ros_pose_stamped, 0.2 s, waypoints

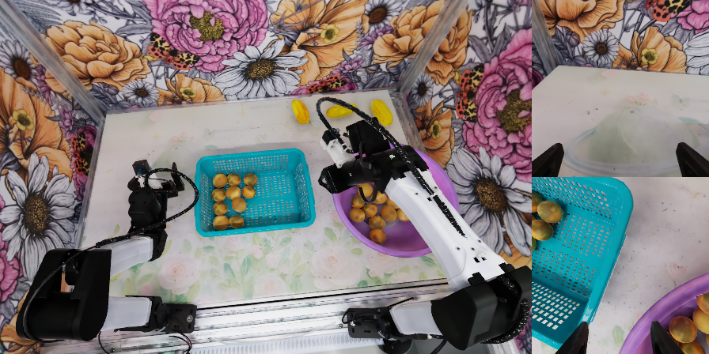R 348 -152 171, 29 32 -91, 48 -87 -15, 52. L 392 339 116, 95 22 -23, 23 -97 1, 93. Camera 45 4 822, 42 2 -91, 2 -100 -1
right_pose: {position: {x: 0.3481, y: -0.1521, z: 0.1707}, orientation: {x: -0.949, y: -0.227, z: -0.180, w: 0.123}}
right_gripper: {position: 0.0523}
left_pose: {position: {x: 0.3923, y: 0.3395, z: 0.1162}, orientation: {x: -0.779, y: -0.095, z: -0.616, w: 0.068}}
left_gripper: {position: 0.0930}

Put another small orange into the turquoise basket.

right_pose: {position: {x: 0.3173, y: -0.2359, z: 0.1844}, orientation: {x: -0.937, y: -0.321, z: -0.110, w: 0.079}}
right_gripper: {position: 0.0571}
left_pose: {position: {x: 0.3923, y: 0.3396, z: 0.1162}, orientation: {x: -0.779, y: -0.095, z: -0.616, w: 0.068}}
